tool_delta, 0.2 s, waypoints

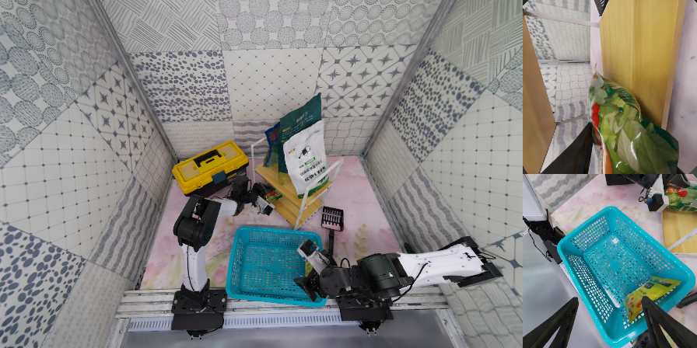R 129 684 161, -57 75 34, 66 17 74, 84. L 28 804 540, 79 40 46, -33 92 -23, 47. Camera 894, -1 78 63, 100 1 0

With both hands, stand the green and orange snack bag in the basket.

R522479502499522479501 L500484491504501504457
